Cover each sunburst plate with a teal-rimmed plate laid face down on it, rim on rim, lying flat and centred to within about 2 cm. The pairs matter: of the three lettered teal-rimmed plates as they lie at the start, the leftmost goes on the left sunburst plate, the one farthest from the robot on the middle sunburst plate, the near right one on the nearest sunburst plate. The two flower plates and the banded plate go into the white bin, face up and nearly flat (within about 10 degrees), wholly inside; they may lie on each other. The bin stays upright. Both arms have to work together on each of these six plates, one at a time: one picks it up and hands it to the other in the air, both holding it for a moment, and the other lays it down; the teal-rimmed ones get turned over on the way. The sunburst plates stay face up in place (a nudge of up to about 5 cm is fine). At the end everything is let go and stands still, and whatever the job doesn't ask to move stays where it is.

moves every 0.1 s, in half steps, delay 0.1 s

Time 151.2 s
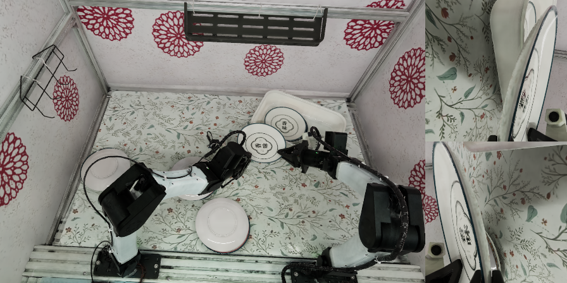C555 R563693374426547548537588471004 L538694371560550563534413536004

R498500506
R500500504
hold
hold
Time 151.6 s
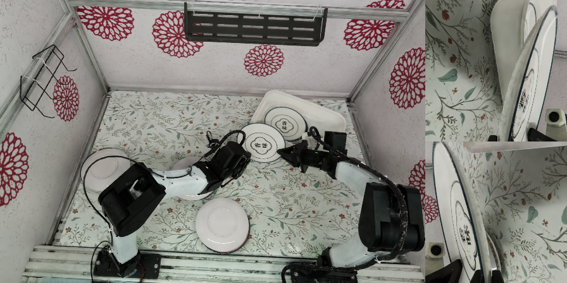C555 R562693374426547548537588471004 L538694371560550563534413536004

hold
L500496500502500500516
L500494498502500498516
L498488494502500500531
R502496502 L491494485498500502519
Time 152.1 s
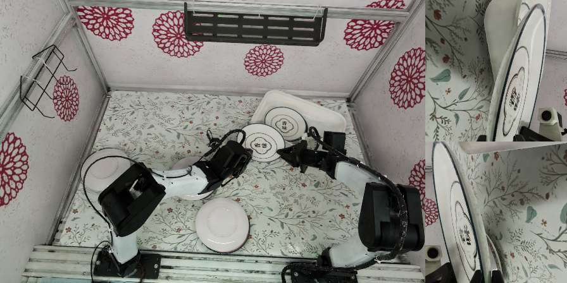C555 R562694375427548549536588468004 L539692372561547564532412535027

R502494500506496500496 L476488466496500504511
R500494500506496500496 L460482449496502506500
R500494500506496500496 L434478440497502508500
R502496500 L416486442495504512500
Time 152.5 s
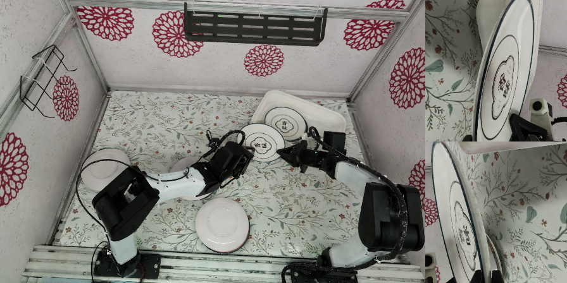C555 R562694374427548548537588469004 L537686367563545563530411533038

R502496502 L429502457493502513500
R515480513500504500496 L422518467493504517500
R526466526498510498496 L408532480491504519500
R532454534496514498496 L397540483491504521500
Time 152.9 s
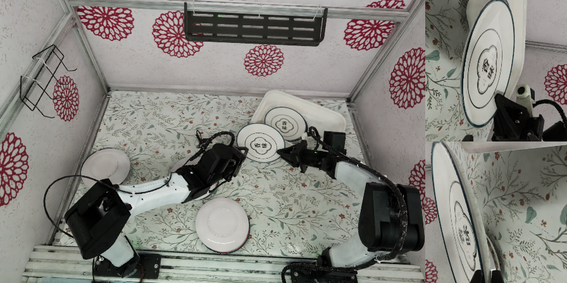C555 R563693375427548548537588470004 L528680363564543563529410532038

R547452549496520494496 L397528485491504517500
R556460554489524493496 L403524485493506515500
R562466558485528493496 L405530484491506515500
R566478562482530493496 L405536484489506517500
